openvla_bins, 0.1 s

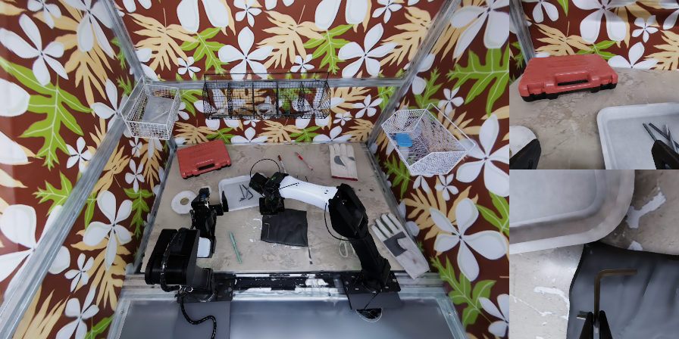R 67 194 915, -3 60 80, 100 -1 4, 3. L -183 109 888, -6 -67 74, 100 -8 0, 94. Camera 892, -2 -61 -79

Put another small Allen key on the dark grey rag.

126 130 130 128 130 129 0 128 128 128 128 128 128 255
